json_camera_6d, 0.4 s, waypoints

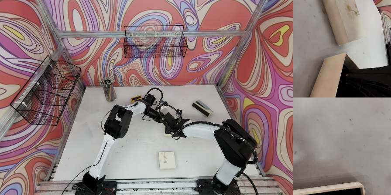R 185 194 899, 19 11 98, 96 21 -20, 2. L 136 163 919, 86 50 6, 12 -9 -99, 0. Camera 845, -1 -66 -75
{"right": {"position": [0.185, 0.194, 0.899], "rotation": [0.230, -0.971, 0.063, 0.955, 0.213, -0.205], "gripper": 0.002}, "left": {"position": [0.136, 0.163, 0.919], "rotation": [0.490, -0.861, 0.136, 0.116, -0.090, -0.989], "gripper": 0.000}}

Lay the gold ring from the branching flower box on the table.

{"right": {"position": [0.179, 0.172, 0.878], "rotation": [0.266, -0.964, 0.023, 0.956, 0.261, -0.133], "gripper": 0.000}, "left": {"position": [0.135, 0.166, 0.922], "rotation": [0.496, -0.854, 0.153, 0.136, -0.098, -0.986], "gripper": 0.000}}
